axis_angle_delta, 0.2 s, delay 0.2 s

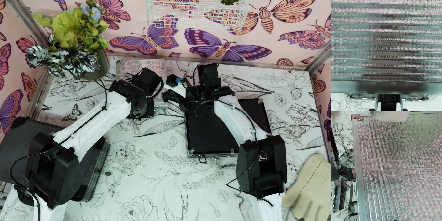R 523 27 77, 9 90 -43, 100 -6 7, 8. L 458 112 56, 26 5 -97, 16 -99 -1, 22. Camera 141 -17 775, 42 5 -91, 10 -100 -1

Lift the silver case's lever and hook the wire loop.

right position: -0.6 -0.4 -2.9; rotation: -0.63 0.76 -0.16 4.5; gripper: 0.7
left position: 1.0 0.2 -0.3; rotation: -0.89 -0.23 0.40 0.4; gripper: 2.0
